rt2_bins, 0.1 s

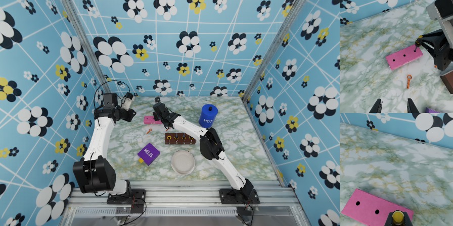R 506 149 127, 78 29 -55, 35 -94 -1, 11. L 398 288 247, 64 -31 -71, -43 -90 0, 30. Camera -116 65 884, 62 0 -78, 0 -100 -1

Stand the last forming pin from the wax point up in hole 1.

0 128 128 129 128 128 128 255 128 128 128 128 128 128 173
